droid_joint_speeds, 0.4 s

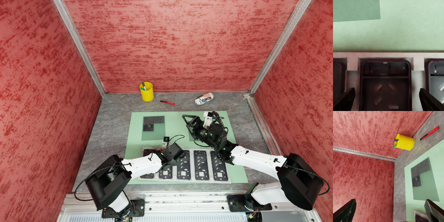R joints 40 83 40 35 0 77, 347 -24 222, 77 62 -15, 4 -29 -96, 95. L joints -53 91 44 -22 -21 -45, 240 87 30, 48 -5 -87, -8 -100 1, 91. Camera -86 87 883, 61 -1 -79, -4 -100 -2

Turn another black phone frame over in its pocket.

[0.00, 0.00, 0.00, 0.00, 0.00, 0.00, 0.00, 0.00, 0.03, -0.02, 0.02, 0.00, 0.00, 0.03]
